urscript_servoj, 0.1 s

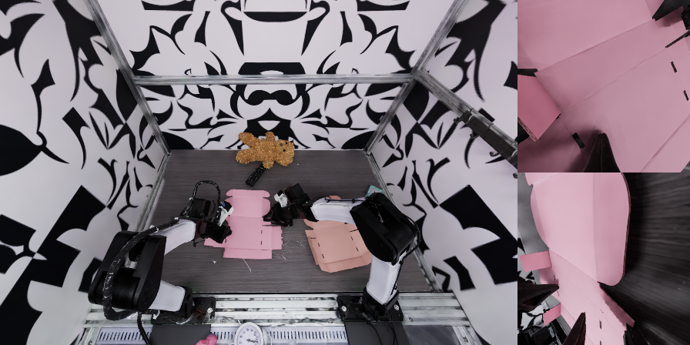R joints 34 113 61 -5 -33 48, 312 14 24, 6 70 -71, -5 -71 -70, 34. L joints -9 88 33 -14 30 15, 262 180 16, 21 -54 -82, -53 -77 36, 0. Camera -48 65 802, 62 -1 -78, -1 -100 0
servoj([0.5930, 1.9776, 1.0591, -0.0843, -0.5761, 0.8329]) # right
rq_move(163) # right
servoj([-0.1571, 1.5297, 0.5847, -0.2502, 0.5170, 0.2661]) # left
rq_move(255) # left

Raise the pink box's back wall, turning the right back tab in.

servoj([0.6061, 1.9895, 1.0683, -0.0755, -0.5426, 0.8635]) # right
rq_move(180) # right
servoj([-0.1606, 1.5647, 0.5835, -0.2674, 0.5258, 0.2691]) # left
